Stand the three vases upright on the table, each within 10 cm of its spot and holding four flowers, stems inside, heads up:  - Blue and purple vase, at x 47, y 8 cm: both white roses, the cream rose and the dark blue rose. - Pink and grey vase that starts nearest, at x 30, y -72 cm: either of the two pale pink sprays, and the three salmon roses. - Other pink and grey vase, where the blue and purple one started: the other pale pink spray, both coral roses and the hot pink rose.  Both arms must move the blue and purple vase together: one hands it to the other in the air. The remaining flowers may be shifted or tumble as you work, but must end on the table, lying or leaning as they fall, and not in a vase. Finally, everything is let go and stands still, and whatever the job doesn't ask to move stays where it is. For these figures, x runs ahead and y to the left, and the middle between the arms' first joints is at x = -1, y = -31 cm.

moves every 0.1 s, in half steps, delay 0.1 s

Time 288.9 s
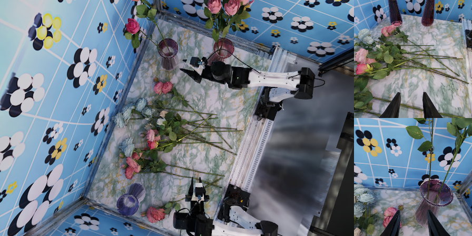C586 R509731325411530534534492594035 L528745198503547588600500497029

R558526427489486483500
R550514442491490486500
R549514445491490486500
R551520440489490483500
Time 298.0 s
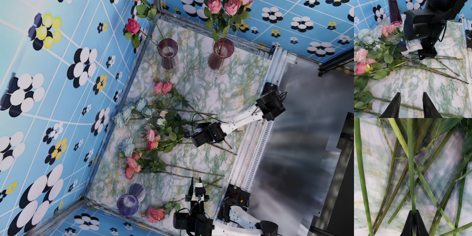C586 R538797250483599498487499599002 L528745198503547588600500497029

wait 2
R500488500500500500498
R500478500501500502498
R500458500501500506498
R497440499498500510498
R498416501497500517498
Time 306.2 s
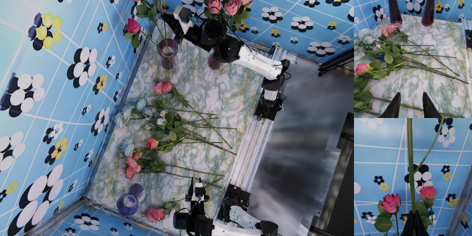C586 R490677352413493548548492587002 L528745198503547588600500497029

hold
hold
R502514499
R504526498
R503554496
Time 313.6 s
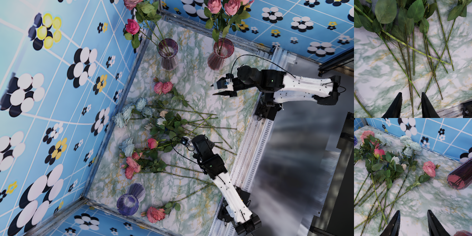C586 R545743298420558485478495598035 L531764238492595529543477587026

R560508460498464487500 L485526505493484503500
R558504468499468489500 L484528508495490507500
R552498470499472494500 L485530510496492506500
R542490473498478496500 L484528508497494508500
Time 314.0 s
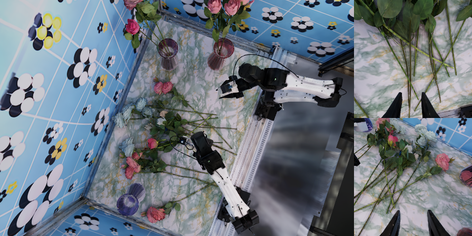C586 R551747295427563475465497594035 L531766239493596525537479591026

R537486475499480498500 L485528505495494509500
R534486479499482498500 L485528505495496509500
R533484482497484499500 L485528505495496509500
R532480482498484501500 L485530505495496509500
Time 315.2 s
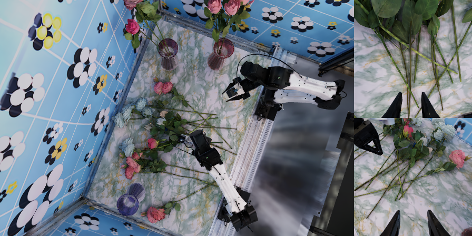C586 R559748291435567464451498587035 L530773240492597524535480591026

R507486492 L492504502
R505494496 L496502500
hold
L501502497
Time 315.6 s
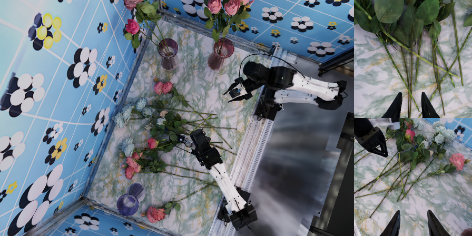C586 R561746290434565463450498587035 L528773241489596524535482592026

hold
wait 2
L501514502501500497490
L498526505501500497490
L496544511500502496494
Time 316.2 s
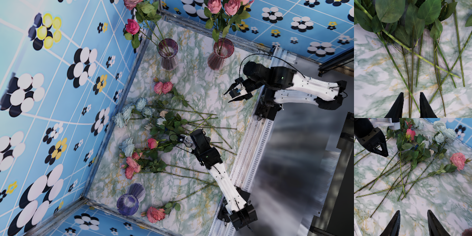C586 R561746290434565463450499586035 L528774240488597523535482592019

L493556517
L492560520
L494558521
L493546523
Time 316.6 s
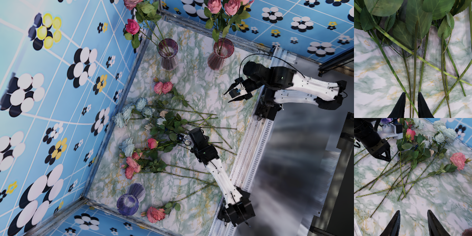C586 R561746290434566463450499586035 L528784241490597521535484592016

L493540523506502499500
L494524519506502499500
L494522516
L496520515
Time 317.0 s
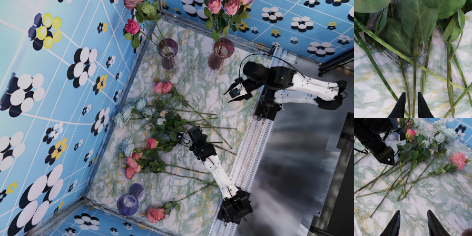C586 R561746290434566463450499586035 L527790243489597521535483592016

L497518512
L500520509
L499518507
L499520507
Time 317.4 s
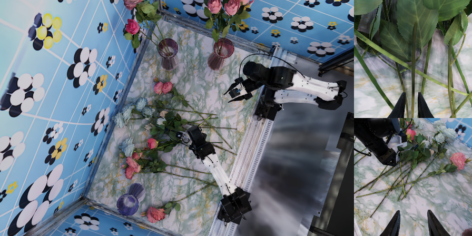C586 R561746290434566463450499586035 L526792244489597522535483592016

L501516506
L501516506
L499514507
L501512506
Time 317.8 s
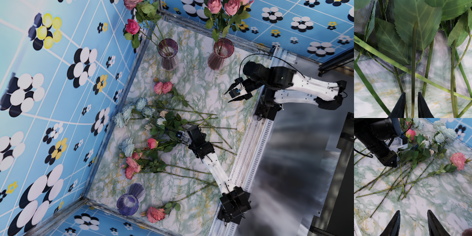C586 R561746290434565463450499586035 L526795245489597522535483592016

L502510504
L503506501
L502504504
L503504501
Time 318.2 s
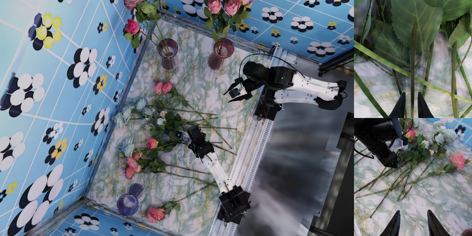C586 R560746290434565463450498586035 L526796245489597523535482592016

L503504501
hold
hold
hold
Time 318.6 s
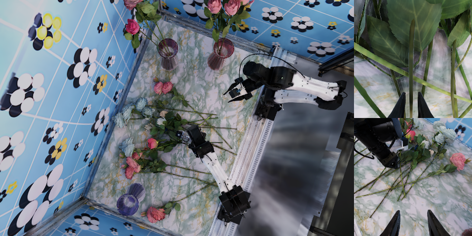C586 R560746290434565463450498586035 L526796246490597523535481592016

hold
hold
hold
L500500500500500500484
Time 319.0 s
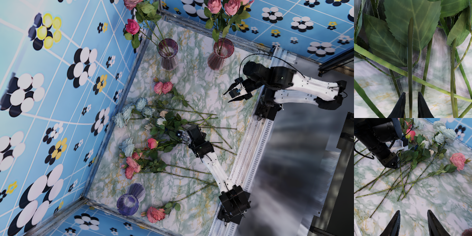C586 R560746290434565463450498586035 L527796246491597523536481591016

L500500500500500500484
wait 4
L501492502
L504482503500498504497
L509470505501498506497
L512456506503498510497
L526446512503496512497
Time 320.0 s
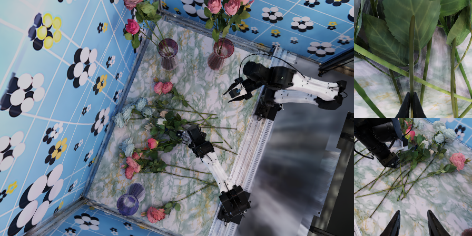C586 R560746290434565463450498587035 L527796246491597523536482591004

L536438516507496514497
L545434520508494516497
L548436521510492515497
L543436515506490517497
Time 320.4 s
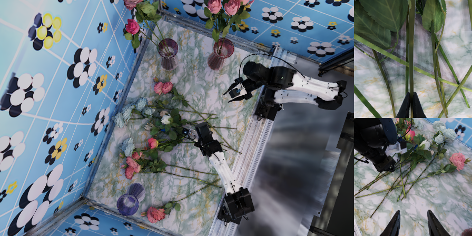C586 R560746290434565463450498587035 L535791249487596525539482590004

L533432513504488518497
L508406507505486524497
L486380509506486530497
L467354509509486538497
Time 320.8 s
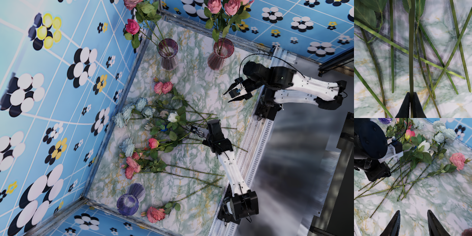C586 R560746290434565463450498587035 L542786251481595523539486591004

L460344504507488541497
L455344495504490545497
L453346490502490546497
L448346485502490550497
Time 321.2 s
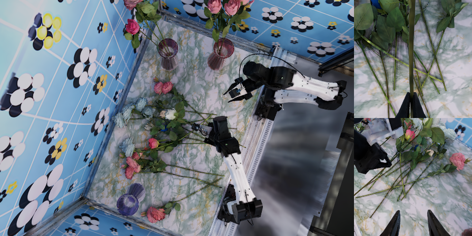C586 R560746290434565463450498587035 L537767255465590526539489591004

L446340486501492553497
L452354483500494551497
L456370483499494545497
L470412479498496532497
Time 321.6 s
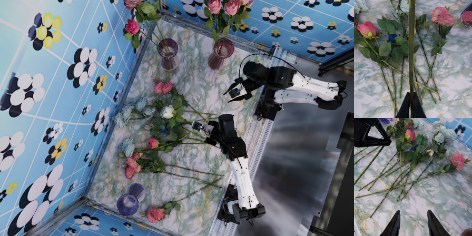C586 R560746290434565463450498587035 L531748256447580527538494592004

L480442481497496521497
L488464484498496514497
L491466486502498513497
L493466490503498512497
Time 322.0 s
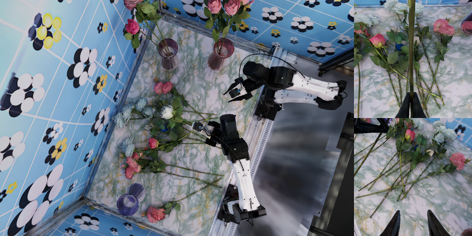C586 R560746290434565463450498587035 L529743255441577525538499593004

L494466492503498510497
L495468494504498509497
L497470495505498506497
L498476496504498505497
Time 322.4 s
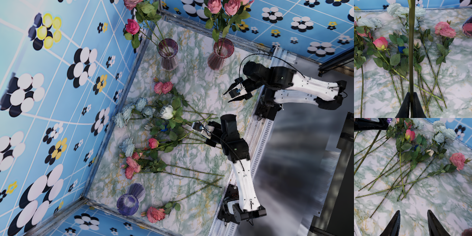C586 R560746290434565463450498587035 L528742254438575524537501593004

L501484497
L500492500
hold
hold
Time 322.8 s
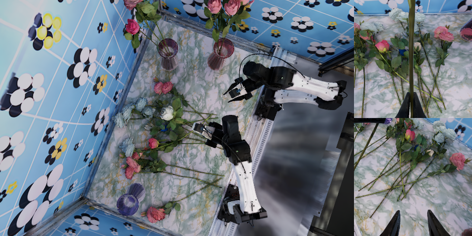C586 R560746290434565463450498587035 L528739254436573525537500593004

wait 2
L486484485502498504497
L470466470504496509497
L447436446507492519497
L424414426508488530497
L411406417506484535497
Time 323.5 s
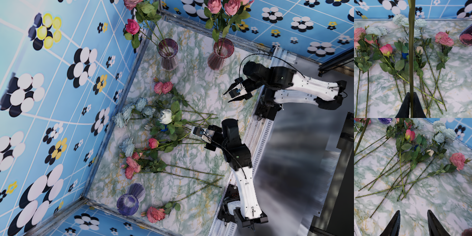C586 R560746290434565463450498587035 L525732249433569526535499594004

L407408418505484538497
L409412422502486537497
L410414424502488537497
L409410426502488537497
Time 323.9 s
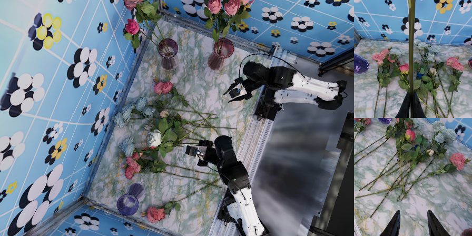C586 R560746290434565463450498587035 L511715234420555523526499596004

L410408428502488537497
L411406432503490538497
L412406434505490538497
L411404436505492538497
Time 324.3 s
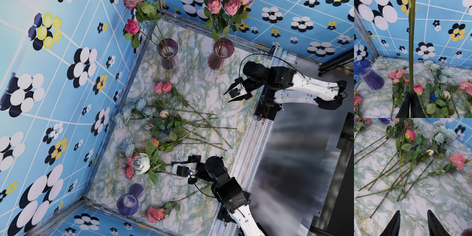C586 R560746290434565463450498587035 L498699220409539516518500598004

L410400439507492537497
L412396443507496537497
L413388444508498539497
L414380446511500541497
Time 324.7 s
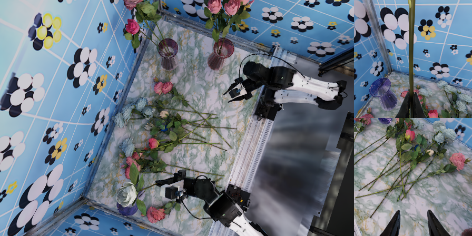C586 R560746290434565463450498587035 L485686205403523506506500600004

L411382450509500542497
L414408464506504535497
L418434473504506527497
L423450479502510521497
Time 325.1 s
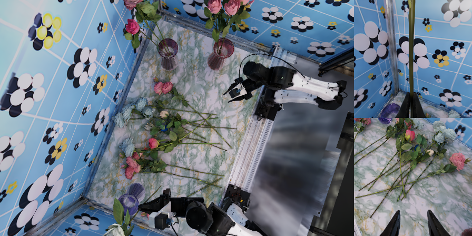C586 R560746290434565463450498587035 L473668191400505498498496600004

L423464475502512517497
L423474469500512513497
L423484469500514509497
L421494470499514507497
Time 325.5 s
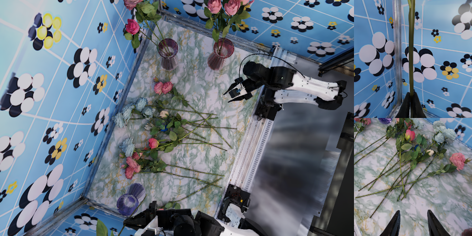C586 R560746290434565463450498587035 L464663181400499496496494600004

L419500470498516505497
L423506475498516505497
L430512480498516505497
L441516489500516504497
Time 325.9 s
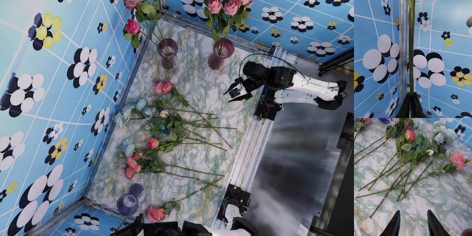C586 R560746290434565463450498587035 L454663172400498495495494600004

L450512493501516506497
L454508496501514506497
L460506500501514506497
L462508503501512506497
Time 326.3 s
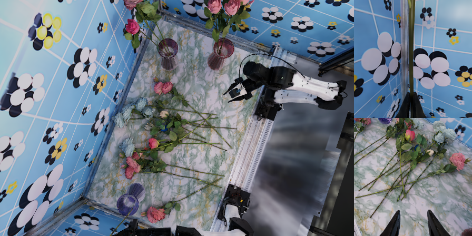C586 R560746290434565463450498587035 L449666167400499497497495600004

L466508503501512506497
L468506502502510508497
L465510501501510506497
L462516500500510504497
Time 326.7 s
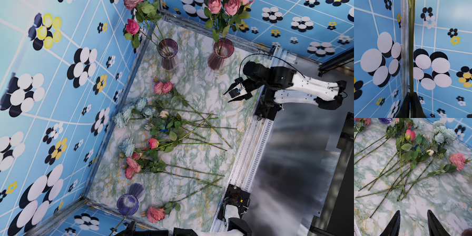C586 R560746290434565463450498587035 L447665166400498498498495600004

L462522503499510503497
L465522506499510503497
L469518509499510503497
L471518510499510503497
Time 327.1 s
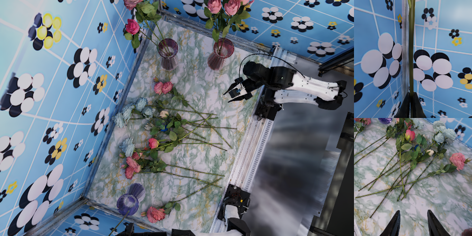C586 R560746290434565463450498587035 L446666165400497498498495600004

L471518510501508502497
L473518509501508502497
L473520509501508502497
L475520508500506500497
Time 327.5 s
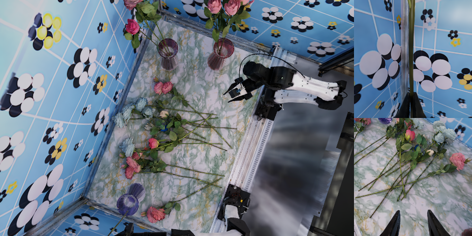C586 R560746290434565463450498587035 L446665165400496499500495600004

L483514506
L493502503
L503492501
L504490498
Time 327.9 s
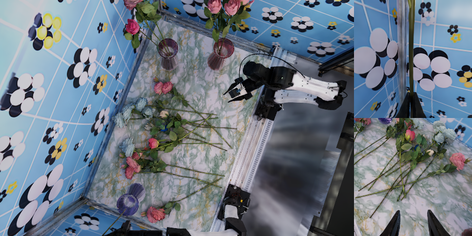C586 R560746290434565463450498587035 L442669166400498502502495600004

L504494498
L504496498
L504496498
L504496498
L504496498
L504496498
L504496498
L504496498
L504510498
L504522498
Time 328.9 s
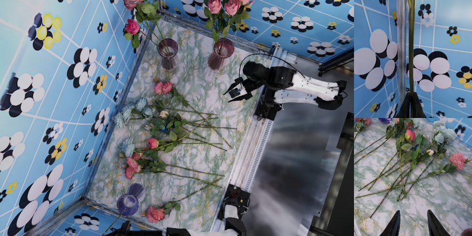C586 R560746290434565463450498587035 L442669166400497502503495600004

L502548499
L502558499
L503560496504500503497
L502554495505500506497
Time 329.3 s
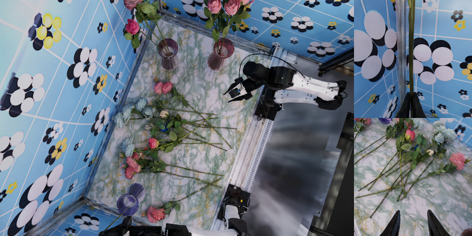C586 R560746290434565463450498587035 L441681166400502502502495600004

L505522493504500509497
L505524493505500511497
L506530495505500511497
L509524496504502509497
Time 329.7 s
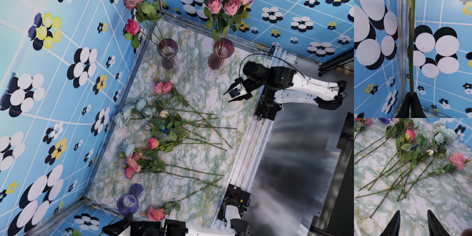C586 R560746290434565463450498587035 L440692165400503502501493600004

L505536497504502505497
L506540499504502505497
L509536500504502505497
L508546503505502502497
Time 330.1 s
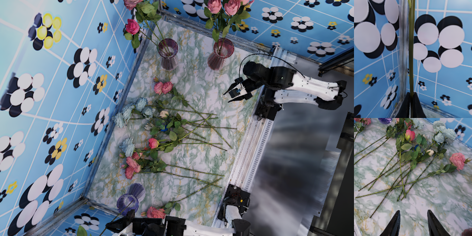C586 R560746290434565463450498587035 L439702164400505501501492600004

L508548503506502504497
L510538502506502504497
L508546503506502504497
L508542503506502504497
